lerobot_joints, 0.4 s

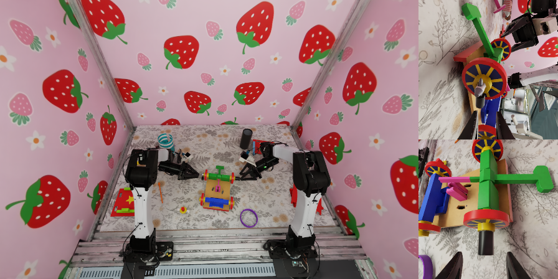R joints 7 118 78 -59 -54 -69, 322 -132 66, -18 80 -58, 89 -12 -44, 48. L joints -5 129 80 -62 74 23, 332 115 63, -18 -95 -25, -7 -24 97, 19. Camera -132 66 863, 67 -2 -74, -2 -100 1
{"right_j1.pos": 6.9, "right_j2.pos": 118.2, "right_j3.pos": 77.5, "right_j4.pos": -59.2, "right_j5.pos": -53.6, "right_j6.pos": -69.2, "right_grip.pos": 49, "left_j1.pos": -5.2, "left_j2.pos": 129.5, "left_j3.pos": 80.3, "left_j4.pos": -62.0, "left_j5.pos": 74.2, "left_j6.pos": 23.4, "left_grip.pos": 20}

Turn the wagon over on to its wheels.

{"right_j1.pos": 5.7, "right_j2.pos": 118.1, "right_j3.pos": 78.5, "right_j4.pos": -61.5, "right_j5.pos": -53.4, "right_j6.pos": -70.5, "right_grip.pos": 50, "left_j1.pos": -4.1, "left_j2.pos": 131.6, "left_j3.pos": 81.6, "left_j4.pos": -66.6, "left_j5.pos": 74.0, "left_j6.pos": 27.1, "left_grip.pos": 19}
